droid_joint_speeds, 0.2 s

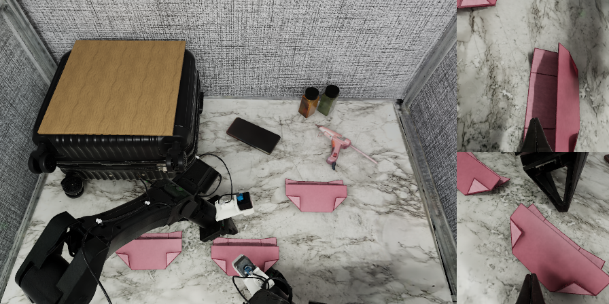R joints 73 69 22 2 27 18, 158 -43 67, 61 47 -64, 67 -74 10, 0. L joints -35 108 68 -30 37 37, 269 -5 63, -12 -64 -76, -97 -10 23, 0. Camera 2 -10 862, 53 2 -85, 2 -100 -1

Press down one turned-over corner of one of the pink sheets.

[0.00, -0.01, -0.01, 0.01, 0.00, -0.01, 1.00, -0.01, -0.05, -0.06, 0.00, -0.02, -0.01, 1.00]
